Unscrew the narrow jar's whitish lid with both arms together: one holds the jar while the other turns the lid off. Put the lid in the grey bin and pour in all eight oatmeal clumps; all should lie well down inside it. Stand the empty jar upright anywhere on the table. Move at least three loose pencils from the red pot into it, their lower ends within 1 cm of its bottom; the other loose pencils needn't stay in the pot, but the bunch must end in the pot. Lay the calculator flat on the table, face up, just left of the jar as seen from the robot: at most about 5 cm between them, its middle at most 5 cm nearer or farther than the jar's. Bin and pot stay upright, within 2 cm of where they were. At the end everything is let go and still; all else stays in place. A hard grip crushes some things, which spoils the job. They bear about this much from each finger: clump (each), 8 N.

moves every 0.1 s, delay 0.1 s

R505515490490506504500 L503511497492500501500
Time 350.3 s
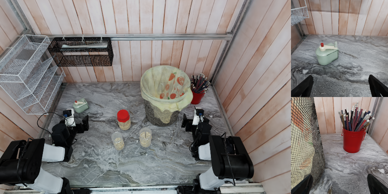C550 R567692377504523597600501496094 L406692375503524597600495499094

R511530480480511508500 L507522493485501502500
R516529465475520511500 L514521492480502503500
R517524455474525512500 L518514493479504504500
R508510447481529512500 L521505494478504505494
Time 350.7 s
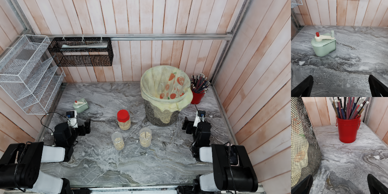C550 R570696370513539591598507483094 L410697372506539592600495496094

R501501441488531511500 L522504491477504505494
R483492449498525510500 L523504486475504505493
R474486458506520509500 L523505481473504505500
R465485468511512509494 L522502478472504505495
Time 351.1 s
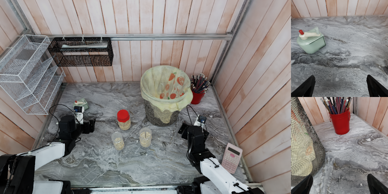C550 R559690357521542588593519469094 L419695371510556582599498489085

R460480475516508509494 L523498475471504505500
R454475477520504510500 L524495471470503505494
R449472478521501511500 L524492467470503505495
R444473476521498510500 L525491463468502506494
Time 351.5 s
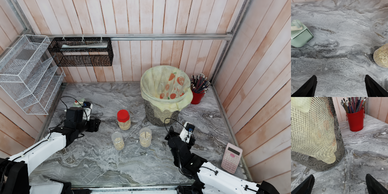C550 R538685348510531595593530480089 L430690367514574566598498481079

R440474474520495508500 L524492460466502507500
R435478472518493506500 L526492456464502508500
R432481471515491504500 L526490452464502509500
R429489473512490501500 L527489450465502511500
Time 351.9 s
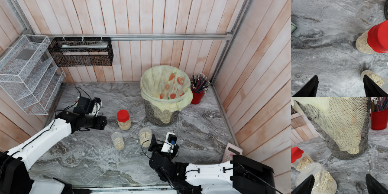C550 R515686337493519598596529501089 L442684360515590542597496475076

R426499474510487496500 L527488450466503512500
R424509479509485491500 L525491453469503513500
R422514483508483489500 L523493456471503513500
R424515492509483489500 L518496461475503512500
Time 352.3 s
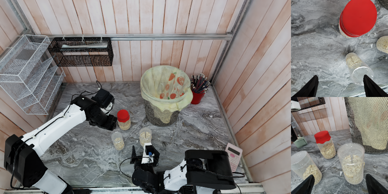C550 R491693330478514596597514520089 L455679351508598517595498469076

R425517499509482489500 L516496466479503510500
R444519504507486491500 L512496475485503508500
R460520508505491492500 L512496483490503506500
R479509507504496496500 L506497488493501504500
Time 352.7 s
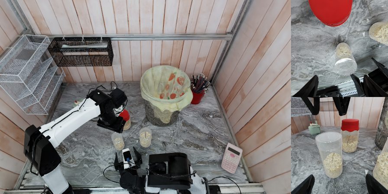C550 R472703329465513593594500535089 L463679346503600504593499464076

R489502505503498499500 L500498490494500503500
R495497501 L496498490495499503500
R497497501 L496497492496499503500
R498499501 L496498493496499503500
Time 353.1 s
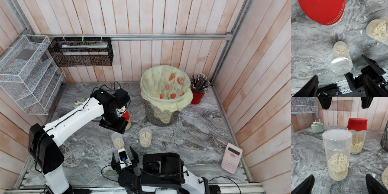C550 R469703330464511592593498537089 L464679345502600502593499463076

R498500501 L496497493496499503500
R498501501 L497499494497499502500
L498500495
L499500497
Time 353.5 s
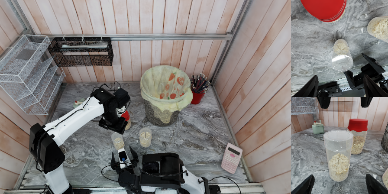C550 R469703330463511592593498537089 L463678344500600500593500464076

hold
hold
hold
hold
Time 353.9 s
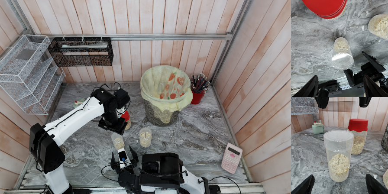C550 R469703330463511592593498537089 L463678344500600499593500464076

R494503507500498500500 L502509500497501500500
R488506513500496500500 L504518499493501501500
R485512521500497500500 L504527500491501502500
R485514524 L504533501490500503500
R487513521500498499492 L502529503494500502500
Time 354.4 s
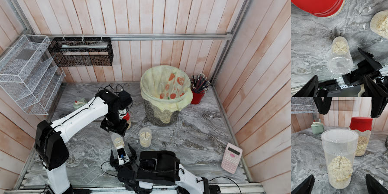C550 R465707337463511592593498537089 L464685343496599490593500464076

R490509518499498499491 L501525504
R493504514500499500485 L498520501499501500495
R495502513500500500489 L494518498498501501495
R497503508500500499495 L495514498
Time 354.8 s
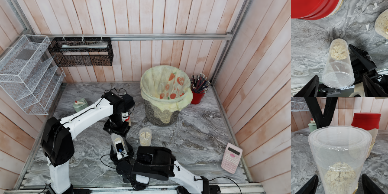C550 R463709343463511592593499537070 L465691343495599487593500464071

R499502503 L496510499
R499502500 L497507500
R499502499 L496507499
R500502499 L496507499
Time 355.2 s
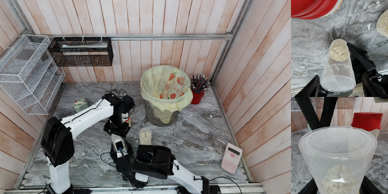C550 R463709344463511592593499537070 L465691343495599487593500464071

R500502499 L496507499
R500502499 L496505499
R500502499 L497503500
R500502499 L498501501
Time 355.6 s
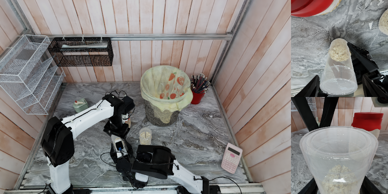C550 R463709344463511592593499537070 L464693342494599486593500463071

R500502499 L499500502
hold
hold
hold
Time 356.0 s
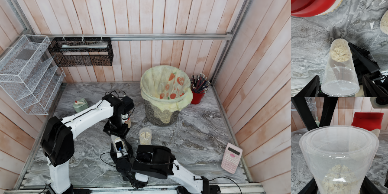C550 R463709344463511592593498537070 L464693343494599486593500463071

hold
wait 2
R500500500500500500473 L500499500500500500472
R500500500500500500473 L500499500500500500472
R500500500500501501485 L500499500500500500485
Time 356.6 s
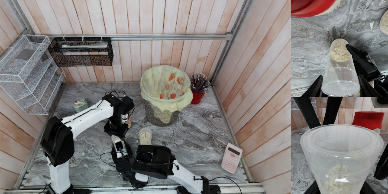C550 R463709344463511592593497538056 L464693343495599486593500463056

R501500500500501501488 L500499500500500500488
R501500500500501501488 L500499500500500500488
R501499501500501501488 L500499500500500500488
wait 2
L499499500500480500490
L498499500500459500490
L498499500500444500490
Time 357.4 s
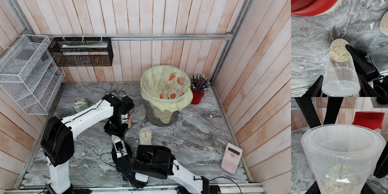C550 R463709344463511592593497537056 L464693343496599485596500473056

L497499500500436500490
L498499499501435500490
L498499499500436501490
L498499499500439501490
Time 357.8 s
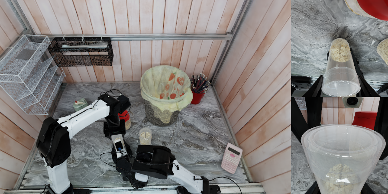C550 R463709344463511592593497537056 L464693343504599486595500531056

L498499498500442501490
L497499498501446501490
L497498498501449501490
L497498498500463500490
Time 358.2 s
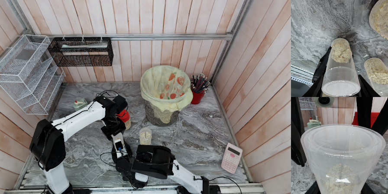C550 R463709344463511592593498537056 L464693342510599490567501574056

L497498498500477500490
L497496498500487500490
L497493498501493500490
L497488498501495500490
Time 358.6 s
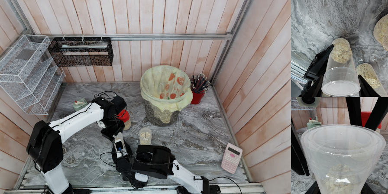C550 R463709344464511592593498537056 L464693342511599491555501584056

L496482499501495501490
L495474502502495503490
L493469505504496505490
L491472508505497507490
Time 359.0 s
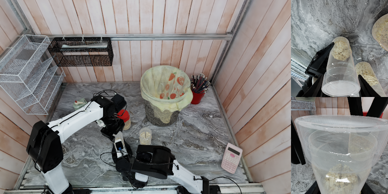C550 R463709345464511593593498536056 L464688343512599492552501585056

L489477509505498509490
L489487504503498508490
L490496500501499507490
L492501497499499506490
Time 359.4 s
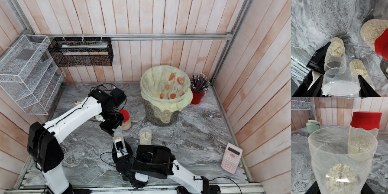C550 R463709345464511593593498536056 L463682346508600497552498586056

L494501497499499505490
L495500498500499504490
L496499499501499503490
L497498499
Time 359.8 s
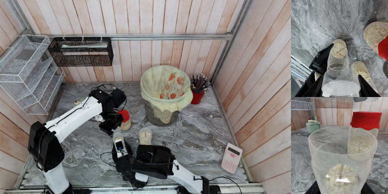C550 R463709345464511593593498536056 L462683346505600496551501586056

L498498500
L499498500
hold
hold
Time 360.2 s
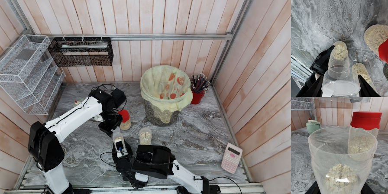C550 R463709345464511593593498536056 L461683346504600496550501586056

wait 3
L499486500501502500490
L497473500503504501490
L505462510513511498490
L511460518522517496490
